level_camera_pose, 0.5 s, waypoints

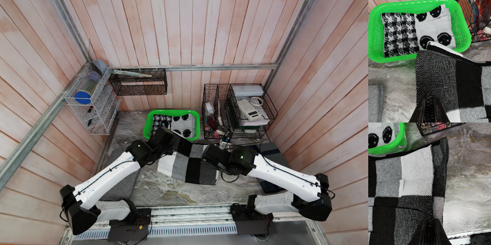R 147 663 314, -3 86 51, 97 15 -20, 9. L -95 645 404, 13 73 67, 98 -2 -17, 9. Camera 887, -1 77 64, 100 1 0
R537666329497586551597515480009 L476661351513573567598498483009

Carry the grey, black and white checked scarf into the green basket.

R536664328494586551597517483000 L476662352511573568598501483000
